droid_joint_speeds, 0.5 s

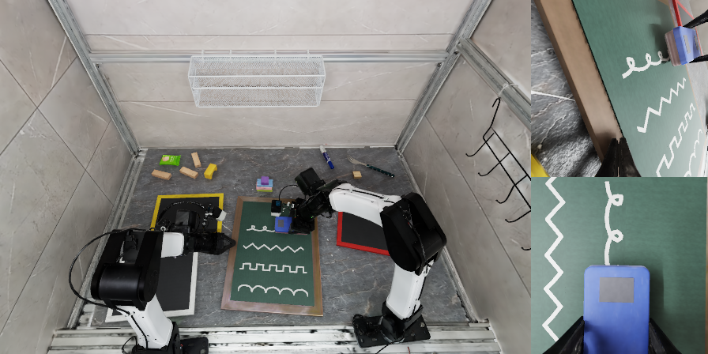R joints 27 107 69 -35 -19 -51, 338 -77 56, 11 41 -91, 98 -18 4, 55. L joints -9 102 38 -1 48 2, 302 132 26, 18 -78 -60, -44 -61 66, 0. Camera -111 69 898, 62 -7 -78, -11 -99 1

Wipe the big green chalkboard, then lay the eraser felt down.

[0.00, 0.00, 0.00, 0.01, 0.00, 0.00, 0.59, 0.00, 0.00, 0.00, 0.00, 0.00, 0.00, 1.00]
